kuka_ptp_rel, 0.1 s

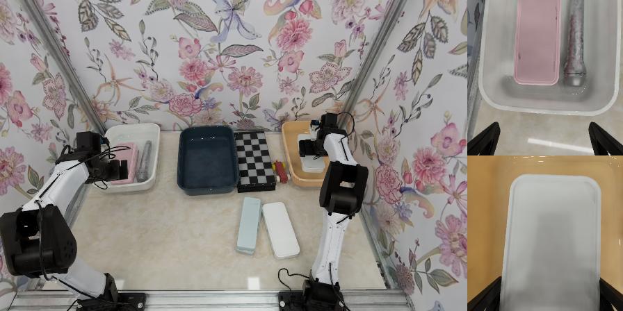R joints -12 135 116 -43 -6 -12, 560 -404 82, 48 0 -88, 2 -100 0, 90. L joints 9 93 73 -42 0 0, 394 369 151, 47 8 -88, 16 -99 0, 92. Camera -138 -58 888, 64 -1 -77, -1 -100 1

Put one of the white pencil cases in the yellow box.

R: PTP_REL {A1 -0.02, A2 0.21, A3 -0.58, A4 0.76, A5 -0.01, A6 -0.01}
R: GRIP(48.9)
L: GRIP(93.5)
